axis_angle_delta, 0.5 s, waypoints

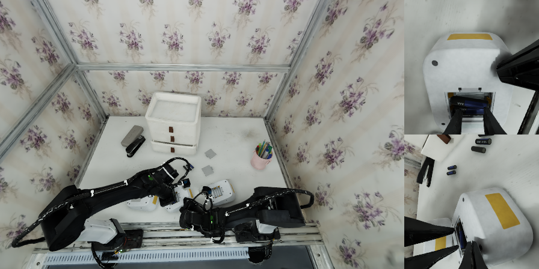R 140 14 64, 74 42 -53, -15 -66 -74, 0. L 159 72 58, 9 -32 -94, -96 -27 1, 21. Camera -145 -16 882, 64 -7 -77, -6 -100 3

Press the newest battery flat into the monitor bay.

right position: 0.0 -0.1 -0.2; rotation: -0.94 0.32 0.07 0.9
left position: -0.2 -0.1 -1.8; rotation: 0.90 0.44 -0.04 1.2; gripper: 2.0
